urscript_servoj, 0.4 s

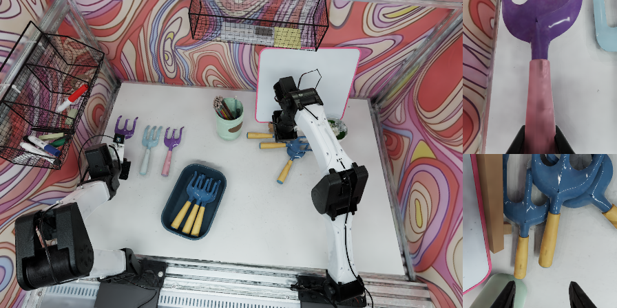R joints 20 141 139 -79 0 99, 480 -127 111, 16 4 -99, -97 -18 -17, 48. L joints 19 89 35 8 -5 28, 347 441 55, 61 31 -73, 3 -93 -37, 23. Camera 35 18 857, 42 2 -90, 9 -100 2
servoj([0.3521, 2.4535, 2.4326, -1.3848, 0.0021, 1.7322]) # right
rq_move(121) # right
servoj([0.3329, 1.5569, 0.6062, 0.1442, -0.0873, 0.4887]) # left
rq_move(191) # left

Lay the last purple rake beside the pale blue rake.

servoj([0.3442, 2.4833, 2.4456, -1.4786, 0.0444, 1.7992]) # right
servoj([0.3325, 1.6021, 0.5626, 0.1558, -0.0736, 0.4954]) # left
rq_move(135) # left
